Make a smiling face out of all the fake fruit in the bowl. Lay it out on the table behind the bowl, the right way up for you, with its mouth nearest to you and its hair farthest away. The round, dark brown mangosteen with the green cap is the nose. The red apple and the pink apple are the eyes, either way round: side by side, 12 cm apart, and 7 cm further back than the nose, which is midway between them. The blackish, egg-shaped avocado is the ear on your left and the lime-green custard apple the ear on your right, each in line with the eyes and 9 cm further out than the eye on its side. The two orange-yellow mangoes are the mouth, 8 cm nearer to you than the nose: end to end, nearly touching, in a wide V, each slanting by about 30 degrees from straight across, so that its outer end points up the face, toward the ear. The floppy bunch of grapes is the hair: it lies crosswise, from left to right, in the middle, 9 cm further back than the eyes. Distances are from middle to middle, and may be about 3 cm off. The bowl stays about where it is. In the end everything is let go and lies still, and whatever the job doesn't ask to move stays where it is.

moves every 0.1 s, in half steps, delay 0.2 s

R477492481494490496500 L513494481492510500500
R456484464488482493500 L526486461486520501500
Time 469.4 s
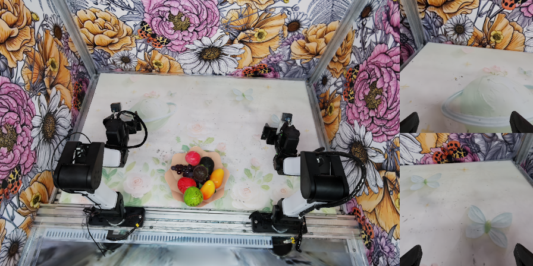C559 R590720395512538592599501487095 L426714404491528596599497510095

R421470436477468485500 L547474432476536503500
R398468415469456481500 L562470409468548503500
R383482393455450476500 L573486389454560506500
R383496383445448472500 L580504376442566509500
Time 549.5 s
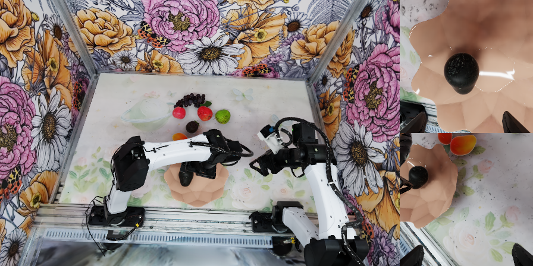C559 R558697344447579531577528558091 L500715339471595512595530487079

hold
L502496500
L502496500
L502496500
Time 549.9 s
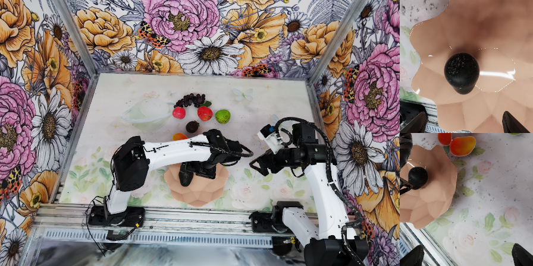C559 R558697344447579532577528558091 L500715339472595512595530487079

L502496500
L502496500
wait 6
L490528502
L478554507
L468588511
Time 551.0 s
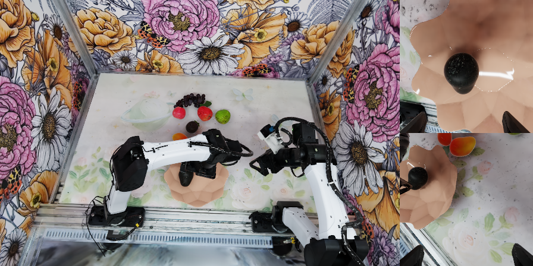C559 R558697344447579532577528558091 L499717339472595512595530487079

L471604519
L483596525502500494500
L497580526504502492500
L509556524506502490500
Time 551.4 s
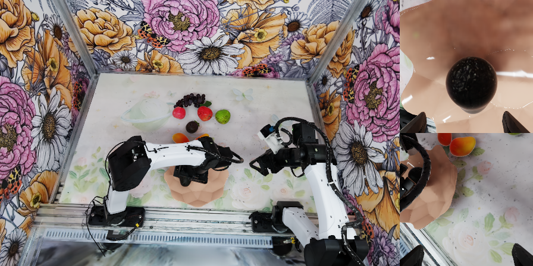C559 R558697344447579532577528558091 L491730339468594510593533487079

L507546520504504492500
L505532516
L503522514
L503514512
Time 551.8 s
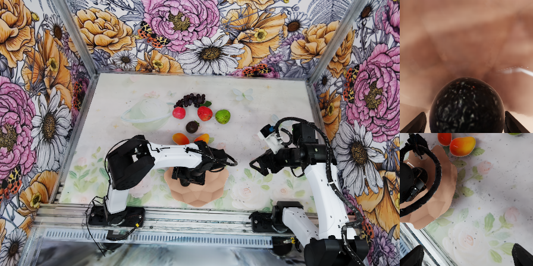C559 R558697344447579532577528558091 L491737341472595511595529487079

L498512508
L494510506500500504460
L490510506500500506460
L490508504500500506473
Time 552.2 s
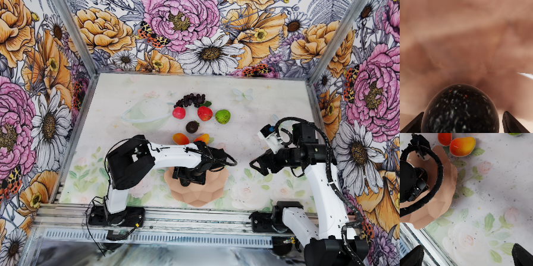C559 R558697344447579532577528558091 L492737342474596512595527487061

L492508502500500506475
L492508502500500504475
L494508500500500504475
L494480500
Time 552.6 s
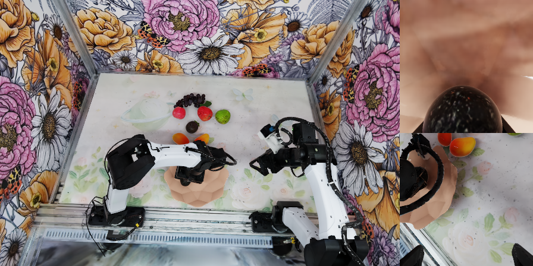C559 R558697344447579532577527558091 L492737342474596512595527487059

L496450502
L496404502
L500362502
L498382500
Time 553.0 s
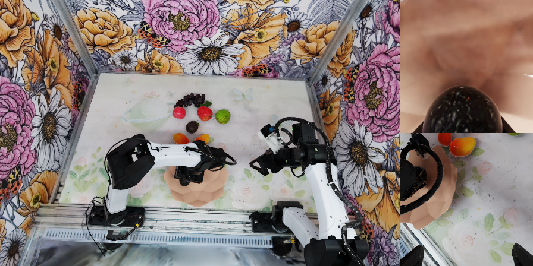C559 R558697344447579532577527558091 L492732342472595512595529487059

L488420497
L478466491496500508490
L482484491496500508490
L490486496
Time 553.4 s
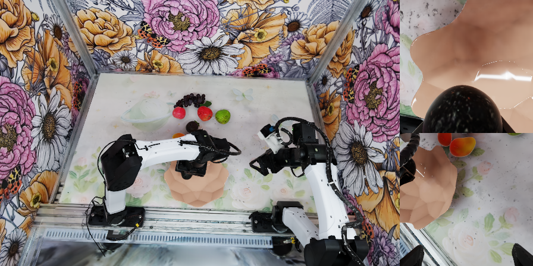C559 R558697344447579532577527558091 L492721343474596513595528487059

L496488498
L500488500
L502490500
L502492502
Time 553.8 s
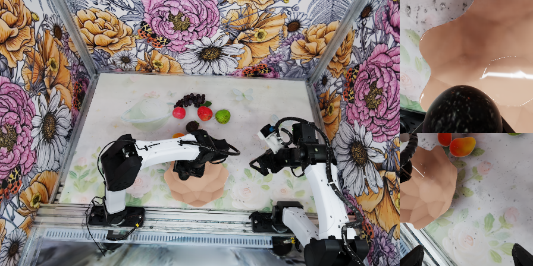C559 R558697344447579532577527558091 L491720342471595512594530487059

L502496500
hold
L502496502
hold
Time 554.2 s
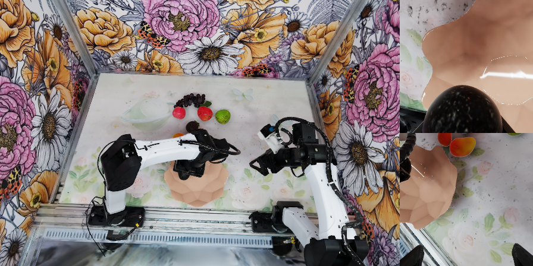C559 R558697344447579532577527558091 L491720342471595512594530487059

hold
L491486524500494494490
L482476549500490490490
L468460588499480486490
L459450608497476482490
L456448624495476480490
L452452626493476478490
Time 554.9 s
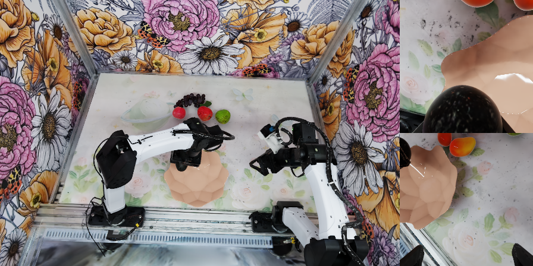C559 R558697344447579532577527558091 L486714355476596510597524499059

L454466626491478478490
L458484626487478479490
L460506628483480479490
L462514630483480477490
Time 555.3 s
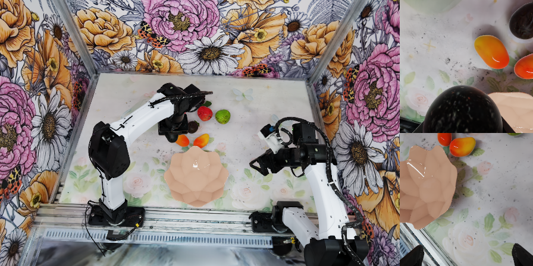C559 R558697344447579532577527558091 L474703383487599509597511520059

L464526632489480474490
L466534632495478470490
L471560621499478470490
L479580617501478468490
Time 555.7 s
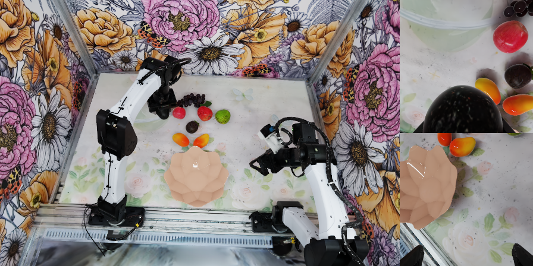C559 R558697344447579532577527558091 L465702404495600507594502534059

L494612594495480470490
L510632586491480470490
L523638561489480472490
L530636543489478474490
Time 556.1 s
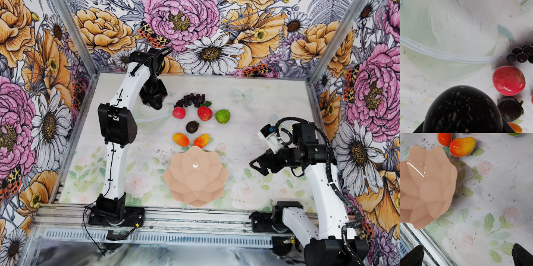C559 R558697344447579532577527558091 L458715418505600504589494546059

L531612527493480478490
L529596521497482480490
L527580519501488484490
L521572517501492488490
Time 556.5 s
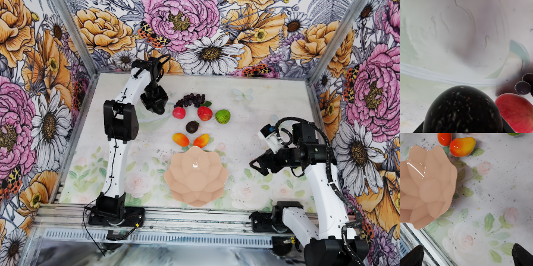C559 R558697344447579532577527558091 L459730421511599499584491554059

L519552517504494490490
L517538517504496490490
L515532511502496492490
L514530507500496492490
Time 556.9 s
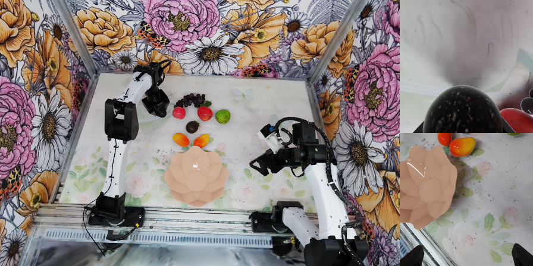C559 R558697344447579532577527558091 L460735422513599500582489556059

L514530503498498492521
L514530503498498492521
L512526501498498494518
L508524502
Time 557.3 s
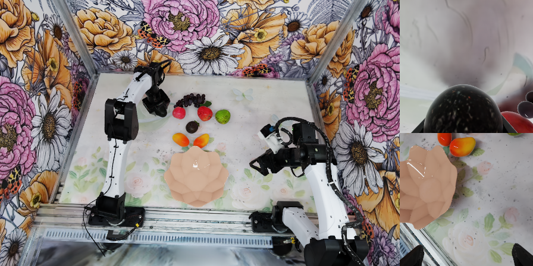C559 R558697344447579532577527558091 L461736423515599502581487557078

L504518500
L502510498
hold
hold
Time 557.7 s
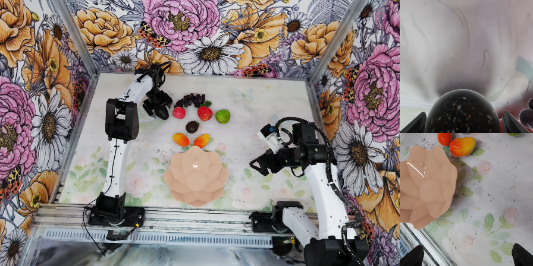C559 R558697344447579532577527558091 L462739423516599500581487557079

L496466498
L492436496
L486402495508512504500
L482380495518524505500
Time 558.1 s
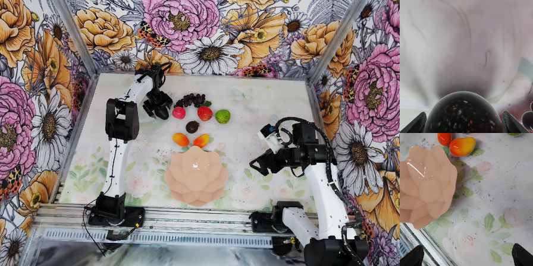C559 R558697344447579532577527558091 L462738423516599500581487557079

L469380481531544511500
L461372476545560516500
L451378472555570520507
L447390486565574521507
